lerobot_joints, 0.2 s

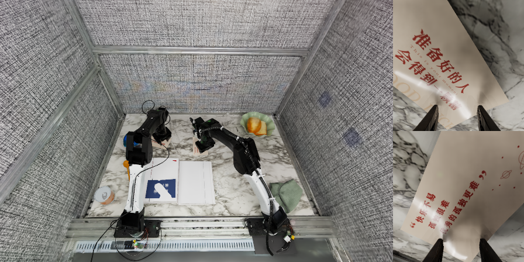R joints 35 144 129 -70 0 3, 416 -15 20, 7 5 -100, 52 -86 -1, 41. L joints -7 142 125 -72 0 -45, 479 239 21, 2 0 -100, 60 -80 1, 45. Camera -141 52 868, 64 -2 -77, -2 -100 2
{"right_j1.pos": 34.9, "right_j2.pos": 144.1, "right_j3.pos": 128.8, "right_j4.pos": -69.6, "right_j5.pos": -0.2, "right_j6.pos": 2.8, "right_grip.pos": 44, "left_j1.pos": -7.3, "left_j2.pos": 142.1, "left_j3.pos": 124.5, "left_j4.pos": -71.6, "left_j5.pos": -0.1, "left_j6.pos": -44.7, "left_grip.pos": 49}

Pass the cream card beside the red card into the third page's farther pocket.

{"right_j1.pos": 35.5, "right_j2.pos": 146.1, "right_j3.pos": 129.0, "right_j4.pos": -69.4, "right_j5.pos": 0.4, "right_j6.pos": 3.4, "right_grip.pos": 45, "left_j1.pos": -7.3, "left_j2.pos": 144.6, "left_j3.pos": 124.8, "left_j4.pos": -71.9, "left_j5.pos": -0.2, "left_j6.pos": -44.7, "left_grip.pos": 49}
